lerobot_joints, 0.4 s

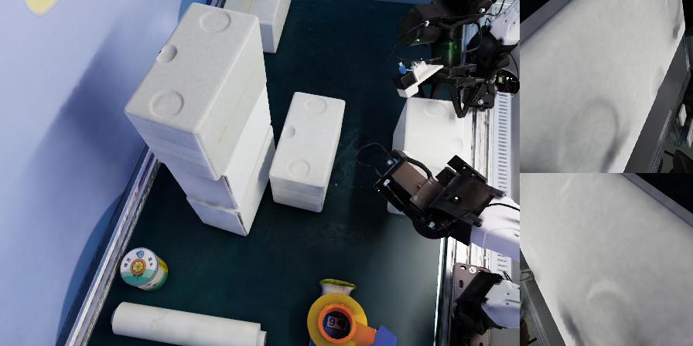R joints 35 67 47 -54 -42 6, 113 -88 152, -24 66 -72, 48 -57 -67, 97. L joints -30 64 46 -59 48 -1, 104 101 161, -26 -70 -67, -45 -52 72, 96. Camera 304 477 896, 19 -40 -90, -96 -25 -10
{"right_j1.pos": 35.3, "right_j2.pos": 67.1, "right_j3.pos": 47.1, "right_j4.pos": -54.2, "right_j5.pos": -42.3, "right_j6.pos": 6.2, "right_grip.pos": 100, "left_j1.pos": -29.5, "left_j2.pos": 64.4, "left_j3.pos": 45.8, "left_j4.pos": -59.2, "left_j5.pos": 47.7, "left_j6.pos": -0.8, "left_grip.pos": 99}

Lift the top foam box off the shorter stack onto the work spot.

{"right_j1.pos": 30.9, "right_j2.pos": 63.8, "right_j3.pos": 43.8, "right_j4.pos": -58.0, "right_j5.pos": -45.8, "right_j6.pos": 0.1, "right_grip.pos": 100, "left_j1.pos": -27.7, "left_j2.pos": 62.3, "left_j3.pos": 42.8, "left_j4.pos": -62.8, "left_j5.pos": 47.6, "left_j6.pos": 6.3, "left_grip.pos": 99}
